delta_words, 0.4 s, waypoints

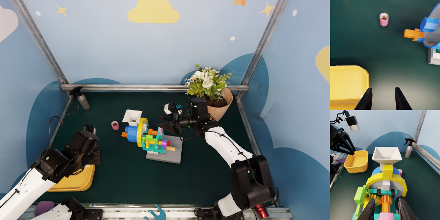R -13 642 455, -96 25 16, 16 -2 99, 37. L -293 688 336, -1 80 61, 100 0 1, 34. Camera 898, 0 77 63, 100 0 0

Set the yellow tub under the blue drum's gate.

R right 0 tipaway 0 close 1 L left 33 down 67 near 35 tipnear 15 ccw 1 tipleft 4 close 4
